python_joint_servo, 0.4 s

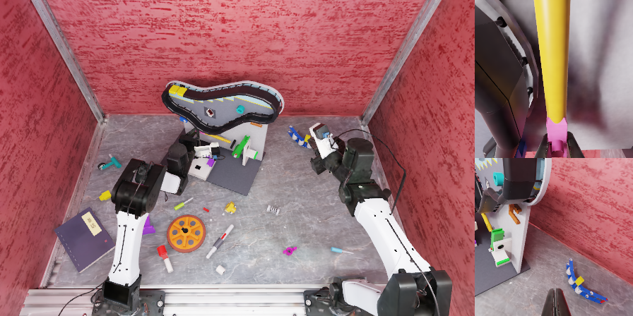R joints 4 70 52 -1 -19 -25, 398 -227 281, 87 38 -31, 47 -83 30, 0. L joints -15 135 68 66 -3 90, 578 147 109, 97 -24 -1, -1 0 -100, 14. Camera -132 21 962, 57 -3 -82, -1 -100 3
right.servo_j([0.071, 1.218, 0.902, -0.013, -0.339, -0.428])
right.gripper.move(0.000)
left.servo_j([-0.268, 2.352, 1.189, 1.148, -0.047, 1.566])
left.gripper.move(0.014)

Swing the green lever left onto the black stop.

right.servo_j([0.225, 1.370, 0.923, 0.085, -0.222, -0.625])
left.servo_j([-0.260, 2.367, 1.190, 1.172, -0.065, 1.560])
left.gripper.move(0.000)
